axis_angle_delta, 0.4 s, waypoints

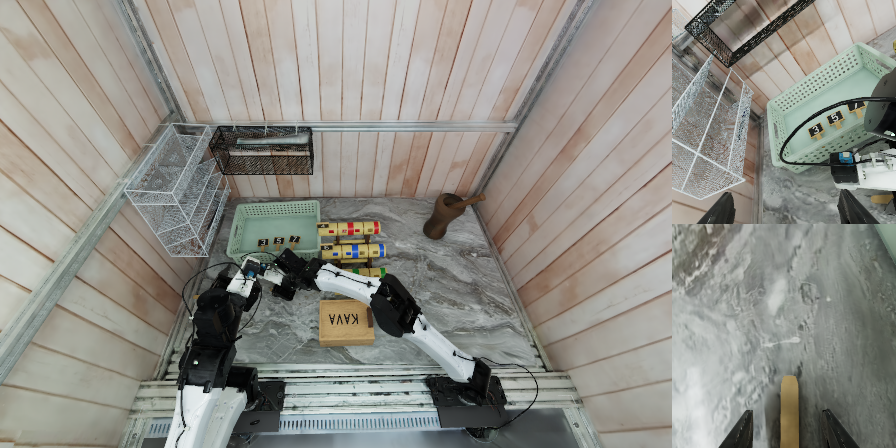R 316 260 29, 15 61 -78, 97 -25 -1, 41. L 246 305 271, 97 5 -25, -10 -83 -56, 62. Camera -118 62 904, 63 -1 -77, -2 -100 0

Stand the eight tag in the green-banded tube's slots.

right position: 0.3 0.5 -1.4; rotation: 0.74 -0.66 -0.11 1.2; gripper: 4.0
left gripper: 6.2
